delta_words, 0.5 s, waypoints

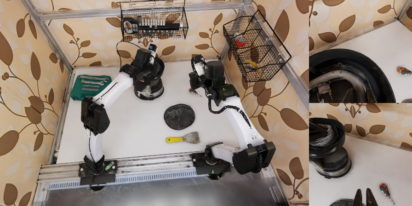R 171 652 554, -37 50 79, 91 0 42, 6. L -10 695 664, 41 57 71, 89 -8 -45, 15. Camera 956, -2 86 52, 100 2 0

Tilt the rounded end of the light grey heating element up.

L left 16 up 33 away 3 tipnear 9 cw 1 tipright 26 close 15
